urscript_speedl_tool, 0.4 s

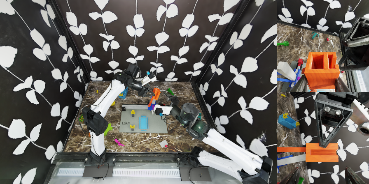R 147 546 394, -54 13 84, 23 -93 29, 70. L 93 543 439, 88 47 -11, 4 -29 -96, 42. Camera 883, 1 77 63, 100 -1 0

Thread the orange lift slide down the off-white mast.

speedl(in_tool([-0.004, 0.001, -0.007, -0.01, -0.01, 0.02]), a=5) # right
rq_move(65) # right
speedl(in_tool([-0.001, -0.002, -0.011, 0.00, 0.00, 0.00]), a=5) # left
rq_move(255) # left
